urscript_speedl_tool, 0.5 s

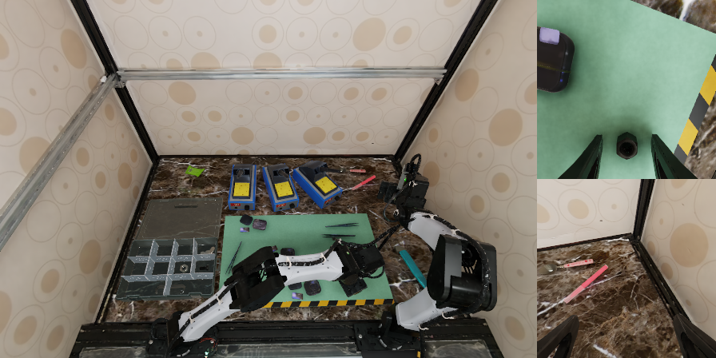R 480 747 574, 30 50 81, 95 -6 -32, 91. L 279 874 284, 33 94 13, 36 0 -93, 47. Camera 898, 1 77 63, 100 -1 0

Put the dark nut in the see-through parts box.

speedl(in_tool([0.000, 0.000, 0.000, 0.00, 0.00, 0.00]), a=5) # right
rq_move(0) # right
speedl(in_tool([-0.001, 0.000, 0.001, 0.00, 0.00, 0.00]), a=5) # left
rq_move(123) # left
